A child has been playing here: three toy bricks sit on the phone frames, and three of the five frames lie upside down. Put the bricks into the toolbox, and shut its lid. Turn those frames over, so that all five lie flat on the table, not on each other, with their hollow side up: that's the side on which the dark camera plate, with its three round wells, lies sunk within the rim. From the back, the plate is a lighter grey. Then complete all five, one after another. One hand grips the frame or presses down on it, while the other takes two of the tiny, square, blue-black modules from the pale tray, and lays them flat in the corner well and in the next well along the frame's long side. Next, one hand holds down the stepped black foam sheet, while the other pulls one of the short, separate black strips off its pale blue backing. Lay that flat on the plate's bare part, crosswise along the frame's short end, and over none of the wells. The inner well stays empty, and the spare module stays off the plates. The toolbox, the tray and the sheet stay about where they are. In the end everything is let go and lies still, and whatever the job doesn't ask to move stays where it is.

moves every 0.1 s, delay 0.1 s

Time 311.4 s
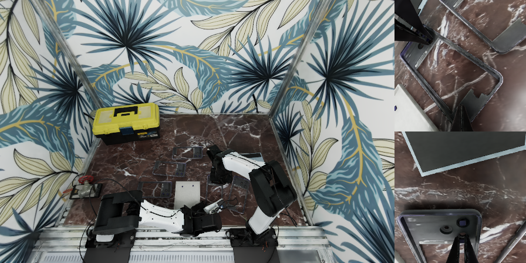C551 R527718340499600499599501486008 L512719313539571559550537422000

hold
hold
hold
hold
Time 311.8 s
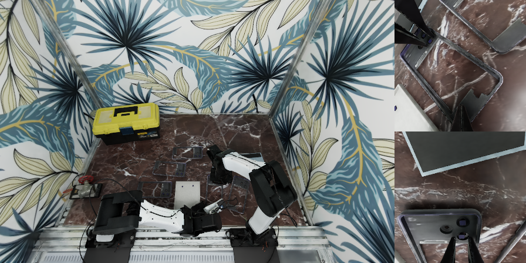C551 R527718340499600500599501486014 L512719313539571559550537422000

hold
R498489503504500502500
R496478506509500505500
R495470509512500507500
R495467510513500507500
R506476515510489503500 L501497501
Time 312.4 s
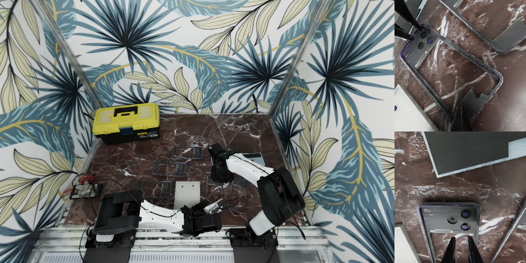C551 R526711342494599509599508487014 L512719313539571559550537422000

R516484519508478499500 L503492502
R531492527506464493500 L505481501500500497500
R537494533505452490500 L507470500500501494500
R540495537505444489500 L509459500501501490500
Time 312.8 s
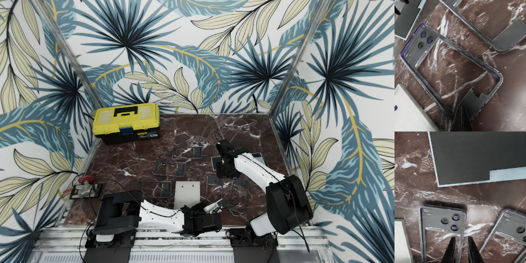C551 R533706347492598516600507505014 L512719312539571558550537422000

R541499537503439487500 L511448501501500487500
R542502535501436486505 L515440504502500483500
R541501535500435486505 L519433507503499480500
R541501536500434487500 L521439528497494481500
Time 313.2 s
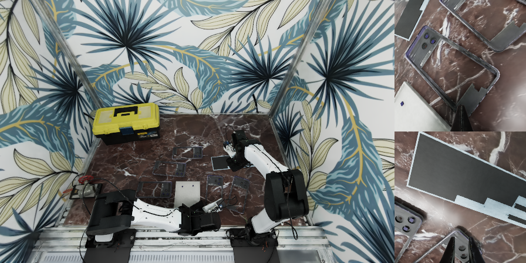C551 R548705358497599516585494553017 L511714311541572556549534420000

R541501535499434487500 L523446548491489482500
R542502533498434487500 L525452573485483482500
R541503532496435488500 L527457584481481482500
R534511524494443491500 L526469583478481484500
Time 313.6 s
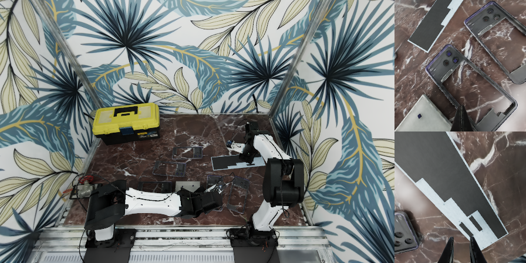C551 R563704369501599516541485590018 L515705327541574553562520424000

R527518517492452493500 L523477580476482486500
R513530503488467497500 L522478577476482485500
R504537496486480500500 L521476577476481484500
R499531494488489501500 L518481565479482485500
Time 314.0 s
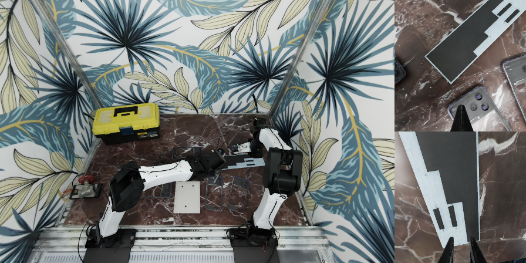C551 R572709374502599510500490599018 L521704355537583542579495438000

R499522495491494501500 L514487554481484487500
R500512497494496501500 L508500528486490493500
R500509498495498501500 L505507512491495497500
R500511498495499501500 L503512502495498500500
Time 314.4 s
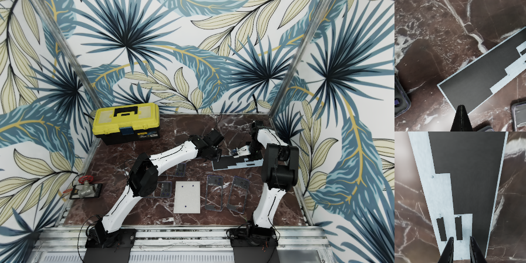C551 R572714373501600504494496600018 L523708372536588530587479456000

R499513496494499501500 L506511502498499500500
R499514496494499501500 L510499508502499497500
R499513496494499501500 L512488511505499496500
R500512496495499501500 L513478513507499494500
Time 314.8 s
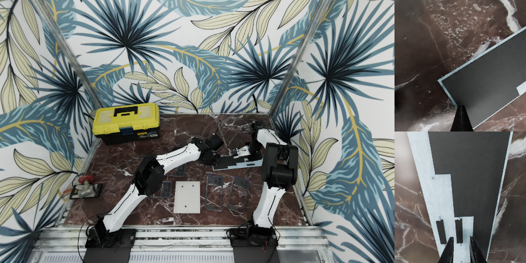C551 R572716373501600502493498600018 L521720369529593521589481459000

R500510497495499501500 L513478513507499494500
R500508497496499501500 L512480512506500494500
R500508497496500501500 L512481512506500494500
R500508497496500501500 L512483512506500495500
R500508497496500501500 L511485512506500495500
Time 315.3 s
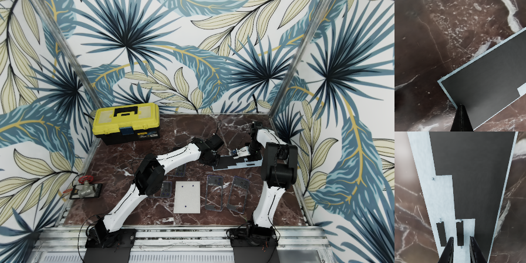C551 R572717373501600501493499600018 L521720369529593521589481459000

R500507497496500501500 L511485512506500495500
R499503498 L511485512506500495500
L511485511506499495500
L511485512506499495500
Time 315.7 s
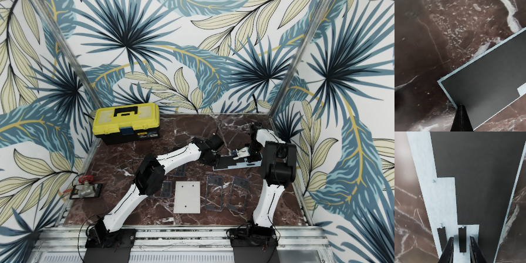C551 R572719372500600498493502600018 L521720369529593521589481459000

L511485512506500495500
L511485511506500495500
L510485511506500495500
L509486509505500496500
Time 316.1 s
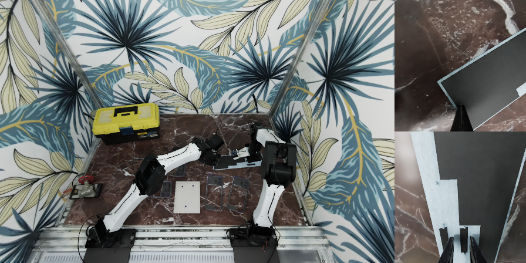C551 R572719372500600497493503600018 L522720370530593522589480459000

L507487508504500497500
L504489506503499498500
L501495503
L498500500
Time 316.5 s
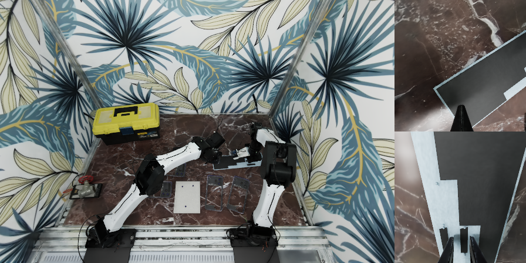C551 R572719372500600497493503600018 L524717372534591525588478458000

L498500500
hold
hold
hold
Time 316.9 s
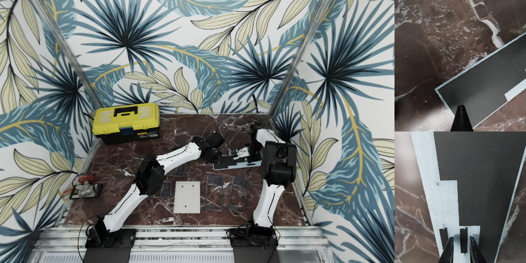C551 R572719372500600497493502600018 L524717372534591525588479458000

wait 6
R500504499499500500500 L499505499
R500508498498500500500 L499511499498500502500
R500511497497500500500 L498514498
R500513496496500500500 L498516498
R500510497497500500500 L498516498
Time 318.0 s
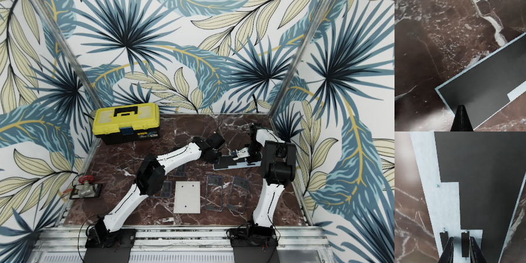C551 R571720371500600496493504600018 L524718372532591525589480458000

R500510497 L497518497
R500510497 L497516498
R500510497 L499511499
R500510497498500500489 L498511498
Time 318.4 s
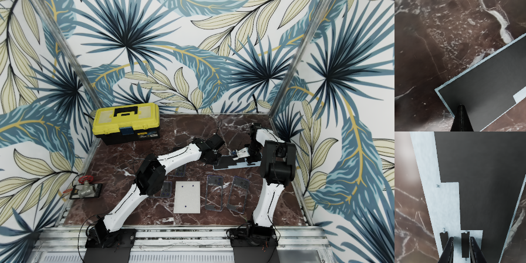C551 R571720371500600495493505600018 L524720371532591525589480459000

R500510497497500500489 L497511498
R501510495497500500495 L497511497
R501510492496500500500 L496511497
R500510492496500500500 L496511497
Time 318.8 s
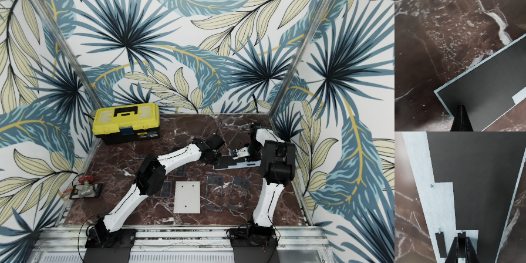C551 R571720372499600497493503600008 L524720372533591525589479458000

R500510492496500500500 L496510497
R500501495499500499500 L496510497
R501491497502500499500 L496511497
R501483499505500499500 L496511497
R502474501508500498500 L496511497
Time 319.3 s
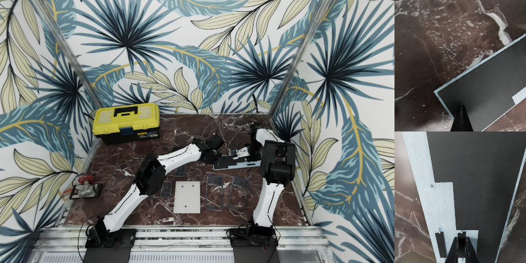C551 R571720372499600497493503600008 L524720372533591525589479458000

R501465503510500498500 L496510497
R502457506512500498500 L496510497
R502454508513500497500 L496511497
R502455507513500497500 L495511496498500502500
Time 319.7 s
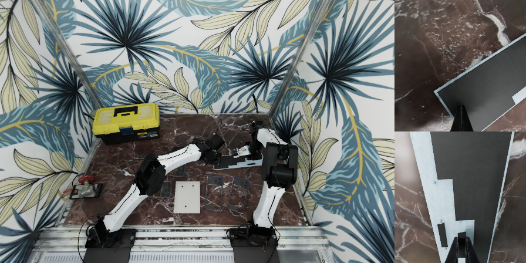C551 R572714373500600503493497600008 L524720372534591526588479458000

R502465505510500498500 L495511496498500502500
R503474502507500498500 L495510496498500503500
R502482501505500498500 L497505498498500503500
R501484501504500499500 L498501499498500503500
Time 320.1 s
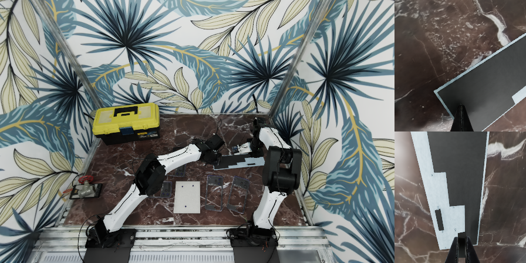C551 R572708375501600510493490599008 L524720372534590526588479458000

R502484501504500499500 L500486500500500501500
R502484501504500499500 L501472501502500498500
R501485501504500499500 L503457502504500495500
R501489501503500499500 L506442504506500492500
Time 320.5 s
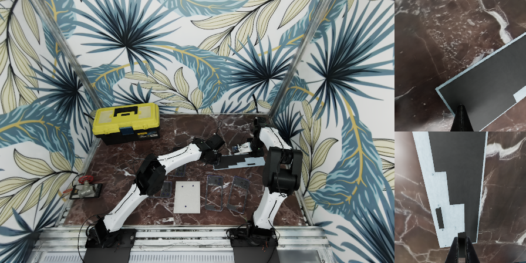C551 R572706375502599511493489599008 L524720371532591525589480459000

R501495501 L507428505508500489500
L510417507510500487500
L514427489514507487500
L517443470516513488500
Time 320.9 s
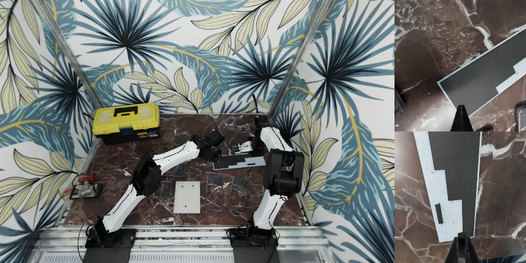C551 R572704375502599513493487599008 L524709372537589528588477458000

L521465445519521490500
L530474435522527489500
L535477434525529486500
L537474437526529484500
